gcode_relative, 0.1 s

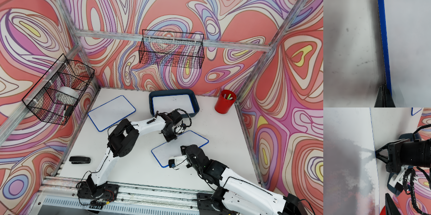R 217 -119 120, 69 35 -64, 56 30 77, 27. L 329 -53 14, 9 -20 -98, -89 -46 2, 0. Camera -116 -9 881, 63 3 -78, 8 -100 3

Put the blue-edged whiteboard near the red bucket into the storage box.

T1 G91 G1 X0.0 Y0.0 Z0.0 A0.1 B-0.1 C0.1 S25.6
T2 G91 G1 X0.3 Y-0.3 Z0.2
